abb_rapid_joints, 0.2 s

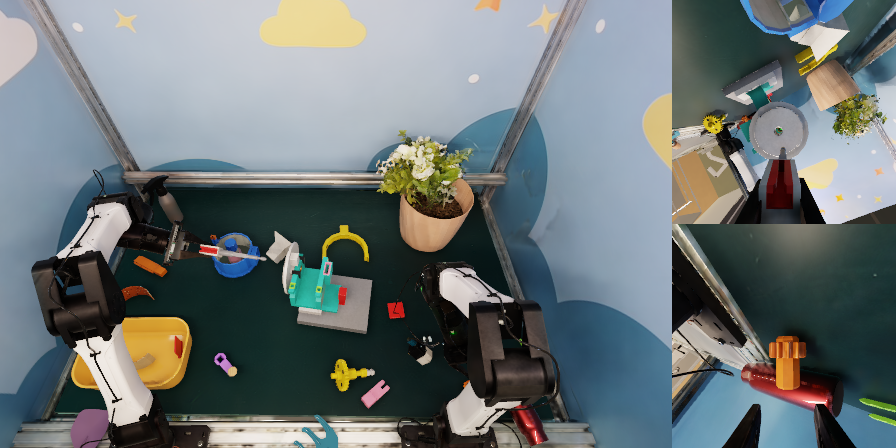R joints 3 93 52 -81 24 -72, 141 -369 76, -48 -43 -77, 88 -25 -41, 41. L joints 14 119 100 -86 62 -42, 383 247 182, 8 -88 -47, 87 -17 47, 22. Camera -117 -63 898, 63 0 -77, 0 -100 0
T_ROB_R: MoveAbsJ [3.1,93.4,52.1,-81.5,23.7,-72.0], vmax, fine, tool0;
T_ROB_R: g_MoveTo 40.6;
T_ROB_L: MoveAbsJ [13.6,118.7,100.5,-86.3,61.7,-41.5], vmax, fine, tool0;
T_ROB_L: g_MoveTo 22.0;

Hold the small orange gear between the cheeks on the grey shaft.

T_ROB_R: g_MoveTo 41.0;
T_ROB_L: MoveAbsJ [12.1,122.4,103.0,-89.5,59.4,-44.8], vmax, fine, tool0;
T_ROB_L: g_MoveTo 0.0;
